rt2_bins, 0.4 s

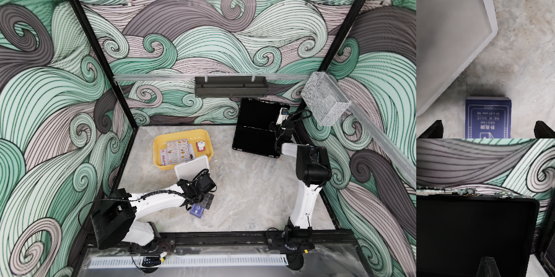R 607 -364 205, 98 -17 -6, -17 -98 0, 0. L 186 90 67, 33 -15 -93, -41 -91 1, 85. Camera -135 60 891, 65 -1 -76, -1 -100 0

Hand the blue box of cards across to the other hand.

0 128 128 128 128 128 128 255 126 128 103 129 128 125 16
